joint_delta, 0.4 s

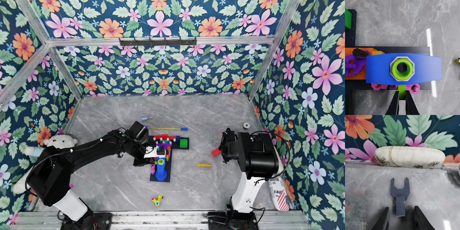R joints -4 107 40 -4 58 70, 287 -470 15, 10 -86 -51, -99 -11 -1, 34. L joints -37 95 62 -39 25 53, 237 38 83, -4 -50 -86, -100 7 1, 10. Camera -119 -67 883, 62 1 -78, 0 -100 -1

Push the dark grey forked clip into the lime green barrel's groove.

R500500500502500496468 L500500500500500500490
